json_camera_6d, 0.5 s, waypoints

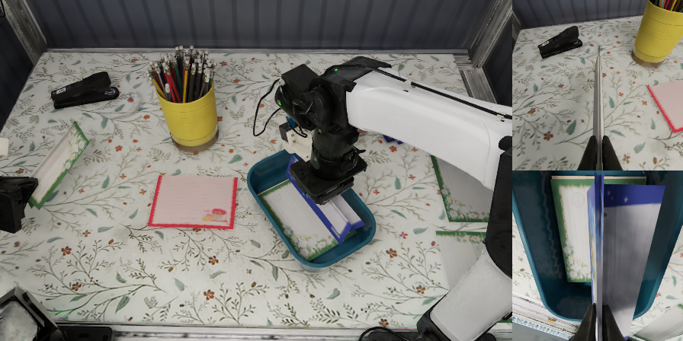R 112 44 680, 3 58 81, 85 -44 28, 5. L -383 22 678, 25 -39 89, 96 21 -18, 4. Camera 704, -2 -58 -82
{"right": {"position": [0.112, 0.044, 0.680], "rotation": [-0.520, -0.683, 0.513, 0.854, -0.438, 0.282], "gripper": 0.005}, "left": {"position": [-0.383, 0.022, 0.678], "rotation": [0.120, -0.896, -0.428, 0.960, 0.215, -0.179], "gripper": 0.004}}

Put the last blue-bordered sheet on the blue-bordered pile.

{"right": {"position": [0.132, -0.006, 0.678], "rotation": [-0.520, -0.683, 0.513, 0.854, -0.438, 0.282], "gripper": 0.000}, "left": {"position": [-0.383, 0.022, 0.677], "rotation": [0.123, -0.898, -0.422, 0.960, 0.216, -0.180], "gripper": 0.000}}
